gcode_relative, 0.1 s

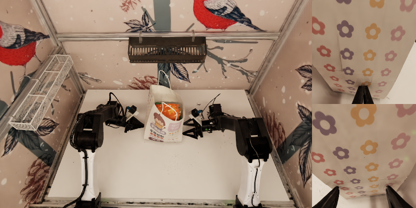R 409 -107 64, 5 94 -33, 97 -13 -23, 72. L 431 132 60, -4 -95 -32, -97 -4 23, 3. Camera -120 22 909, 64 3 -77, 2 -100 -2

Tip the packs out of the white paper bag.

T1 G91 G1 X0.3 Y-0.2 Z4.7 A0.2 B0.0 C0.2 S71.6
T2 G91 G1 X0.3 Y-0.4 Z4.9 A-0.2 B-0.2 C0.0 S3.4
